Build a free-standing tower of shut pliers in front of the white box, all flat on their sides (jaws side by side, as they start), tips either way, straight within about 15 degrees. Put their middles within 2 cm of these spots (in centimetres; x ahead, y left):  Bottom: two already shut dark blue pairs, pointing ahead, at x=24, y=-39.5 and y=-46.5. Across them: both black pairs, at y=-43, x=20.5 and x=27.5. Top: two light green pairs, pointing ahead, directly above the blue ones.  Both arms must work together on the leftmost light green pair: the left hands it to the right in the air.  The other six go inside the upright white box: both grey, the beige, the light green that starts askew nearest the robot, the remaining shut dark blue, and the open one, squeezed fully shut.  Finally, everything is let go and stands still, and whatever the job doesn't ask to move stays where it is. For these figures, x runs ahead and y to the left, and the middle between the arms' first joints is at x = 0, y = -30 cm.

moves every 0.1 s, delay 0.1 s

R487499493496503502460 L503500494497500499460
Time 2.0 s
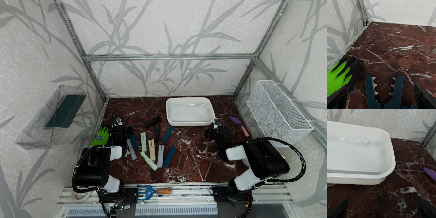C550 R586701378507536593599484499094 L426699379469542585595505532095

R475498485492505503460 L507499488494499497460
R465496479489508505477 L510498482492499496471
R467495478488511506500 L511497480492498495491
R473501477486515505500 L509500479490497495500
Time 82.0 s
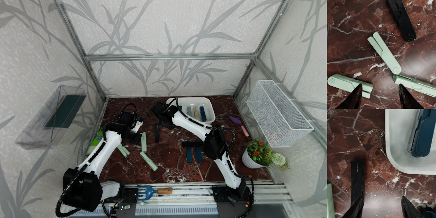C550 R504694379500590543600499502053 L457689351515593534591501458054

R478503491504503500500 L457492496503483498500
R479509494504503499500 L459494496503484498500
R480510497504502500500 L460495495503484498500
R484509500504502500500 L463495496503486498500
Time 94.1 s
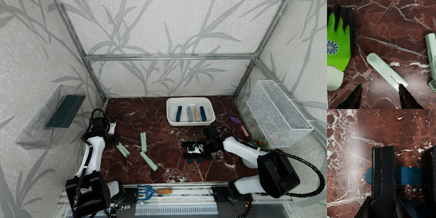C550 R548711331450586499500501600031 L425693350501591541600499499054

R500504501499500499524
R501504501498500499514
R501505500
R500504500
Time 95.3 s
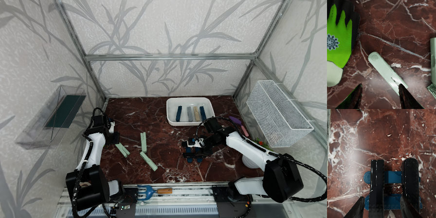C550 R545696334448586502500497600049 L424695351499593536600497509054

R464487489496516496500 L501505502494487497500
R476490497498516496500 L501503500495490498500
R474491506500519497500 L501504499495489498500
R469494509501521498500 L501504500495489498500
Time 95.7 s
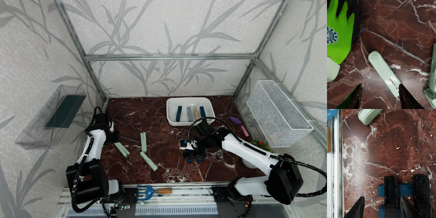C550 R535693328452588501508503600049 L423696352498595530598495521054

R459496508501521498500 L501505501494487498500
R468496509502518499500 L501504500495490498500
R468495513503520499500 L501504499495490498500
R465495512503521499500 L501505499494489498500
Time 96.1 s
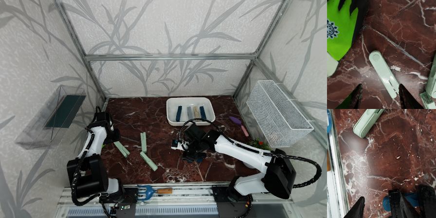C550 R524694327455589505520504598049 L423697353497597526595494530054

R455495510503521499500 L501506500493488498500
R466496510503518500500 L502505499494490498500
R467496512504519501500 L502505498494490498500
R465495511504520501500 L502505498494489498500
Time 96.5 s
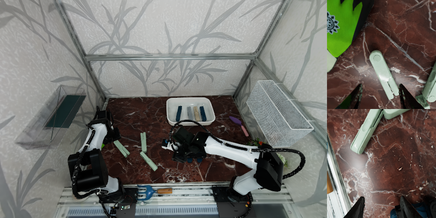C550 R513695326458590510531504595049 L423698354497598521592494539054

R455495510504521500500 L501506499493488498500
R464495508504517501500 L502505498494490499500
R466496509504518501500 L502505497493490499500
R466497509504520500500 L502505497493489498500
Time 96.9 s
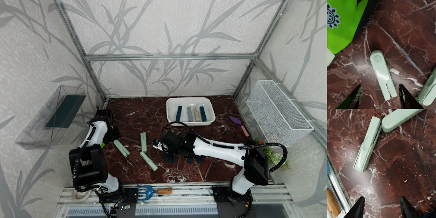C550 R501695326462591515544504590049 L423700355498599516587494548054

R457497509503521500500 L501507498492488498500
R468498506503517500500 L501506497493490499500
R472501506503518499500 L502507496493490499500
R472503506503519498500 L502507496493489498500
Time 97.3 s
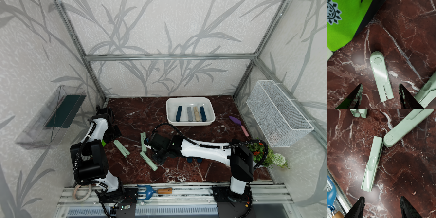C550 R489696326464591520554503584049 L422701356498599512583495556054

R465504506503519498500 L502508497492489498500
R472505503503516498500 L502507496493490498500
R486511504503513498500 L502509495494491499500
R495513506503511498500 L502509495494493499500
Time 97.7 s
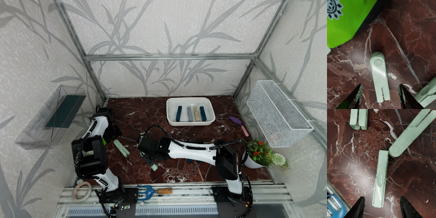C550 R478698326468592523564503577049 L422703357499600507578496563054

R496514508504509499500 L502511495494493499500
R495514507504507500500 L502511496495494499500
R493511506504506501500 L502509495496495499500
R493509506505505501500 L502507496497496499500
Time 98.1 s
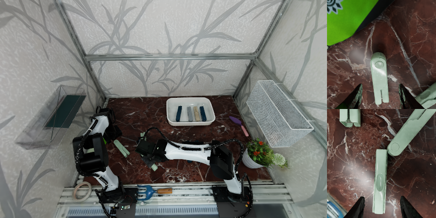C550 R478703326471593524568502573049 L422705357500600504574497567054

R494510505505505501500 L502508496496496499500
R495511505504505500500 L503509497496496499500
R495512505504505500500 L503509497496496499500
R496511505504504500500 L503507498497497499500
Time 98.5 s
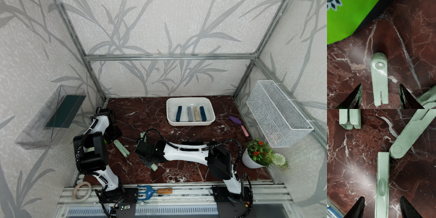C550 R476706326471592525570502572049 L422707356501600501572499569054

R497508505504504500500 L502504498498497500500
R498504505504503500500 L502503498
R499504504504503500500 L502503498
R499504504504503499500 L502503498
